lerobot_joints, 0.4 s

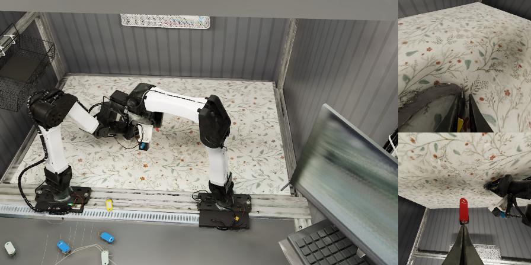R joints 69 96 93 -78 37 -106, 207 -32 219, 60 -9 -80, 13 99 -2, 2. L joints -27 103 34 33 21 8, 341 70 30, 52 -65 -56, -74 -67 9, 18. Camera -612 -248 1045, 68 4 -73, 6 -100 0
{"right_j1.pos": 69.4, "right_j2.pos": 96.5, "right_j3.pos": 92.9, "right_j4.pos": -78.1, "right_j5.pos": 37.0, "right_j6.pos": -105.7, "right_grip.pos": 2, "left_j1.pos": -26.8, "left_j2.pos": 102.6, "left_j3.pos": 33.9, "left_j4.pos": 32.7, "left_j5.pos": 20.6, "left_j6.pos": 7.9, "left_grip.pos": 19}

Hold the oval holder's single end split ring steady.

{"right_j1.pos": 69.4, "right_j2.pos": 96.5, "right_j3.pos": 92.9, "right_j4.pos": -78.1, "right_j5.pos": 37.0, "right_j6.pos": -105.7, "right_grip.pos": 0, "left_j1.pos": -26.5, "left_j2.pos": 103.3, "left_j3.pos": 34.7, "left_j4.pos": 32.3, "left_j5.pos": 20.7, "left_j6.pos": 10.5, "left_grip.pos": 20}
